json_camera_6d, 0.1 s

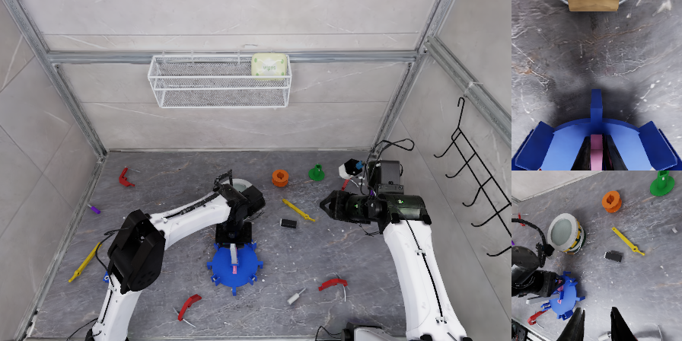R 190 94 756, -44 8 90, 89 21 41, 25. L -64 235 899, -1 66 75, 100 0 2, 9. Camera 885, 0 -65 -76
{"right": {"position": [0.190, 0.094, 0.756], "rotation": [0.157, -0.974, 0.162, 0.886, 0.211, 0.412], "gripper": 0.025}, "left": {"position": [-0.064, 0.235, 0.899], "rotation": [-0.012, -0.749, 0.663, 1.000, -0.002, 0.016], "gripper": 0.009}}

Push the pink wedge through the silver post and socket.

{"right": {"position": [0.190, 0.094, 0.756], "rotation": [0.156, -0.974, 0.162, 0.887, 0.211, 0.411], "gripper": 0.026}, "left": {"position": [-0.063, 0.237, 0.897], "rotation": [-0.014, -0.747, 0.665, 1.000, -0.004, 0.015], "gripper": 0.000}}
